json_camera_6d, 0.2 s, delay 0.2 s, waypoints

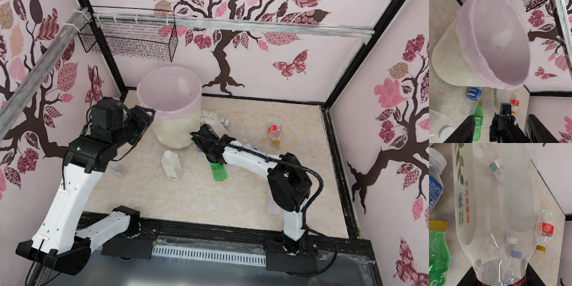R 49 2 949, 27 -22 94, 71 -61 -35, 38. L -217 -80 723, 28 -41 87, 60 -63 -50, 53. Camera 935, 2 -54 -84
{"right": {"position": [0.049, 0.002, 0.949], "rotation": [-0.651, -0.759, 0.009, 0.709, -0.612, -0.351], "gripper": 0.038}, "left": {"position": [-0.217, -0.080, 0.723], "rotation": [-0.748, -0.660, -0.070, 0.600, -0.628, -0.496], "gripper": 0.053}}

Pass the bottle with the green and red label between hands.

{"right": {"position": [0.040, 0.020, 0.866], "rotation": [-0.938, -0.181, 0.296, 0.072, -0.936, -0.346], "gripper": 0.000}, "left": {"position": [-0.217, -0.079, 0.723], "rotation": [-0.753, -0.654, -0.071, 0.594, -0.630, -0.500], "gripper": 0.053}}
